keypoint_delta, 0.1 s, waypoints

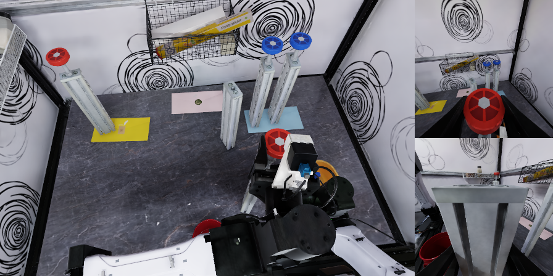R 119 635 237, -95 -2 30, 30 1 95, 61. L 124 411 223, 8 1 100, 100 4 -8, 58. Camera 865, -1 87 50, 100 1 0

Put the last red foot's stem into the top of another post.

R500500501507501519493499477 L495491502478496504514501498
